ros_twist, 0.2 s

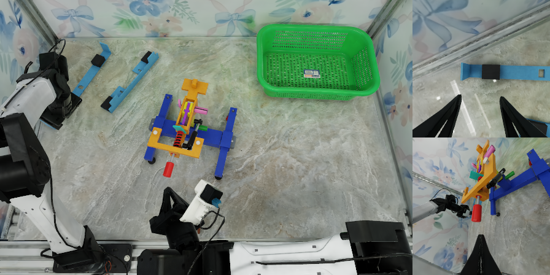R 134 92 203, 88 34 -34, -7 -60 -80, 0. L 406 456 63, 12 41 -90, 90 -43 -7, 66. Camera -2 0 844, 39 1 -92, 0 -100 -1

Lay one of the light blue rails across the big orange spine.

right_twist: {linear: {x: 0.000, y: 0.000, z: 0.000}, angular: {x: 0.00, y: 0.00, z: 0.00}}
right_gripper: {position: 0.000}
left_twist: {linear: {x: 0.000, y: 0.003, z: -0.004}, angular: {x: 0.02, y: 0.01, z: 0.01}}
left_gripper: {position: 0.066}
